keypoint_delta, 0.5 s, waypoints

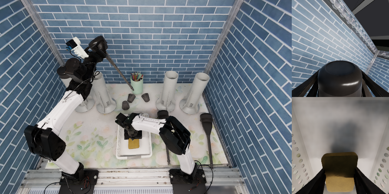R -71 840 353, -1 99 10, 100 1 8, 59. L -238 339 620, 22 -42 88, 76 -50 -42, 86. Camera 881, 1 77 64, 100 -1 0

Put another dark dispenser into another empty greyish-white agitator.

R502514503544502499463500492 L500500500470521518530481484
